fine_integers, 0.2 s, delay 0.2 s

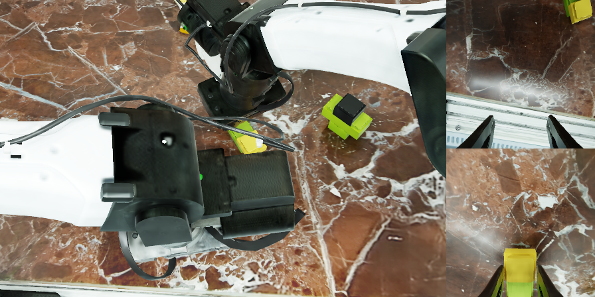R 306 3 25, 20 11 -97, 52 -85 1, 37. L 92 52 123, 26 3 -97, 21 -98 3, 54. Camera -116 -4 711, 47 3 -88, 5 -100 0
30628,268,2483,-29548,-8294,-3407,3686,9231,5236,12335,30959,3302,4115,5387

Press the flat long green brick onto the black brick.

31163,777,3014,-29407,-8251,-3702,5444,9228,5207,12343,30960,3303,4112,5358
